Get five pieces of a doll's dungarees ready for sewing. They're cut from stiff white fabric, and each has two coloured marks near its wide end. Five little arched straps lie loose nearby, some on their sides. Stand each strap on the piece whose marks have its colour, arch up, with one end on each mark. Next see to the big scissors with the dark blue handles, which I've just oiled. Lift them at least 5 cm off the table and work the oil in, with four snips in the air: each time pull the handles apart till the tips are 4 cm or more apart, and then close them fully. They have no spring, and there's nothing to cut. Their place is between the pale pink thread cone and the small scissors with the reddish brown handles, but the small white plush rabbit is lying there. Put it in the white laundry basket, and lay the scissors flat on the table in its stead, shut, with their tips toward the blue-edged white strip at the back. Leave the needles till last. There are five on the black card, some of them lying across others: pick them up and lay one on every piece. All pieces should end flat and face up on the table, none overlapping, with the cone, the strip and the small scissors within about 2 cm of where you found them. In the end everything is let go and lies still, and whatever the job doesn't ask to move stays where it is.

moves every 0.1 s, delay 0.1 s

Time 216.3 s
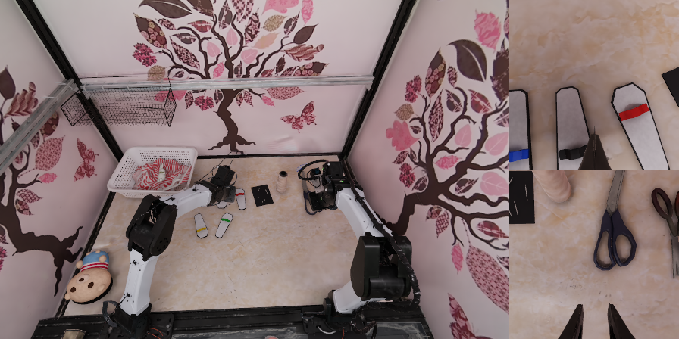C549 R559693375491591540597500523025 L469715403508582557599500487000

L483492509504488500500
L484495509504489501500
L484498509503489501500
L484500509503490501500
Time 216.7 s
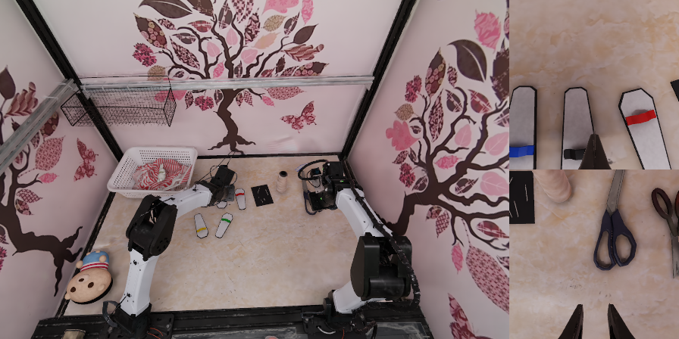C549 R559693375491591540597500523025 L468716403504581558600500494000

L485499509503490501500
L487494509503492501500
L488491509504493501500
L489489510504494501500
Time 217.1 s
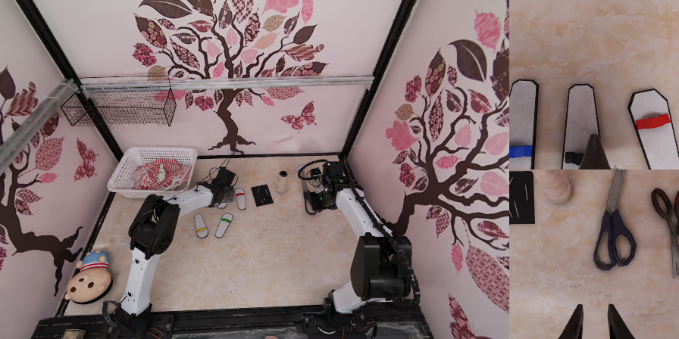C549 R559693375491591540597500523025 L467719403501582557600500499000

L489488509504495501500
L490488509504496501500
L490489509504496501500
L491489508503496501500
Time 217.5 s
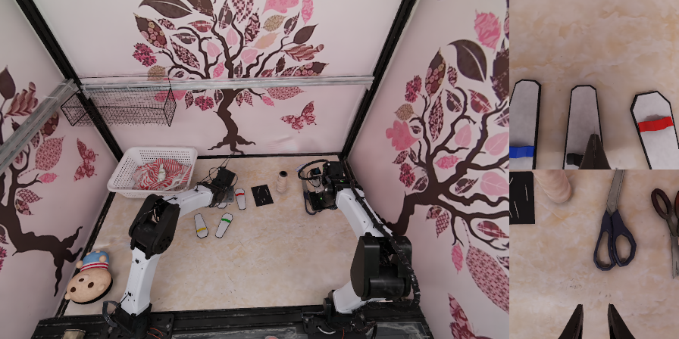C549 R559693375491591540597500523025 L465718404499582558600501501000

L494490506503497500500
L498493503
L499497499
L501497499
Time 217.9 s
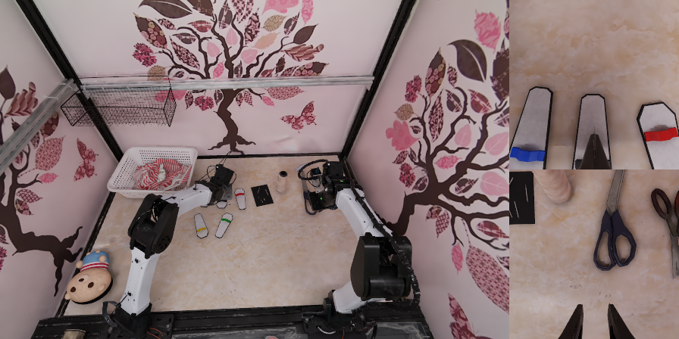C549 R559693375491591540597500523025 L464717406497580560600501504000

L501497499
L501497499
L501497499
L501498499
L501498499
L501498499
L501498499
L501498499
L501498499
L501498499
L501498499
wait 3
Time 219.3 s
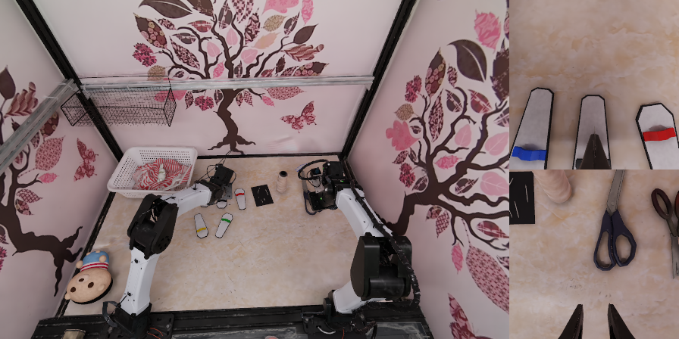C549 R559693375491591540597500523025 L464716406497580560600501504000

L500502499
L500502499
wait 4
L500505502
L500509503
L500511505
L499514506
L499517506
L498520506
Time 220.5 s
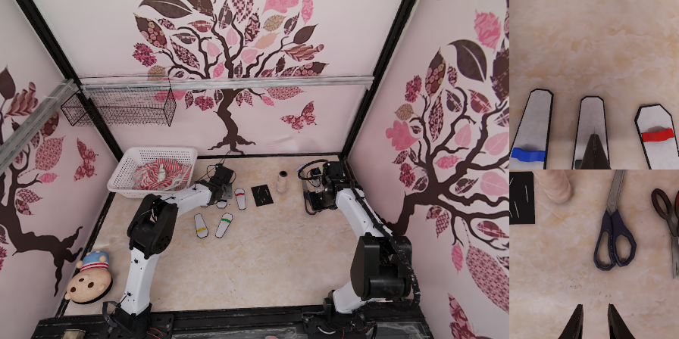C549 R559693375491591540597500523025 L464715407498579561600500504000

L497524506
L496525506
L496524504497501502500
L496522503497501502500
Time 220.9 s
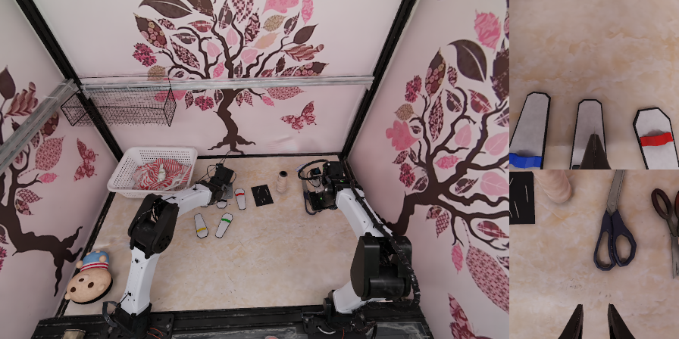C549 R559693375491591540597500523025 L464717407498579562600499504000

L496519503497501502500
L497519503498500502500
L496519503
L497516503
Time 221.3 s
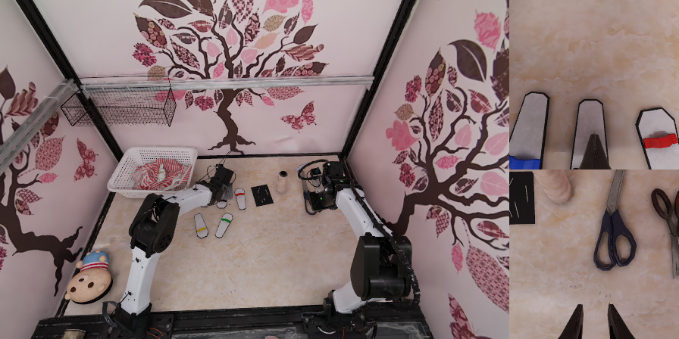C549 R559693375491591540597500523025 L464719407498579561600500503000

L498508503
L500500503
L501496503
L501497503
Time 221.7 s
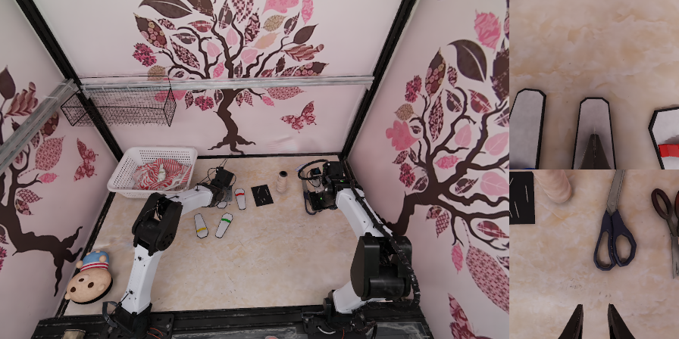C549 R559693375491591540597500523025 L463722407497580559600501503000

L501497502
L500498502
hold
hold
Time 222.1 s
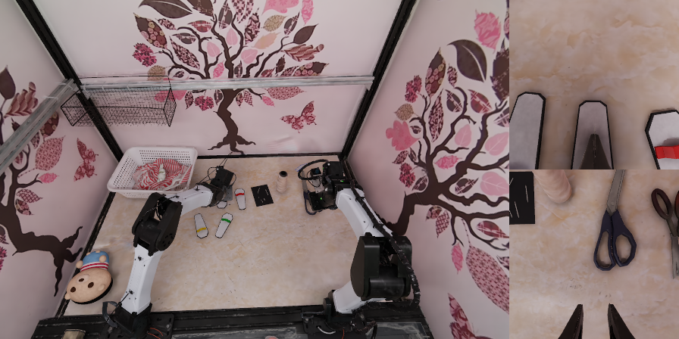C549 R559693375491591540597500523025 L464721408497580560600501503000

hold
hold
L500500500499500500516
L500500500499500500516
L500500499499500500512
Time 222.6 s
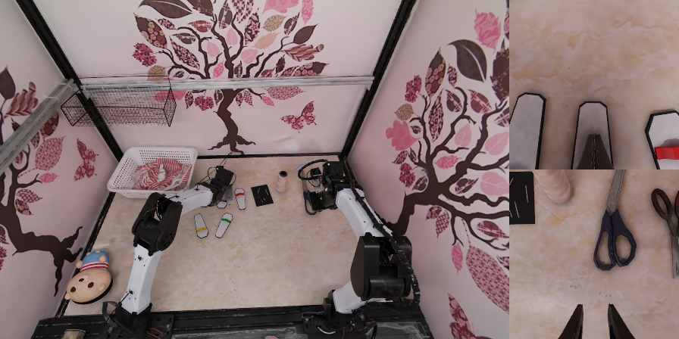C549 R559693375491591540597500523025 L464721409498579561600500503015

L499502497
L499503497
L499502497
L499502497
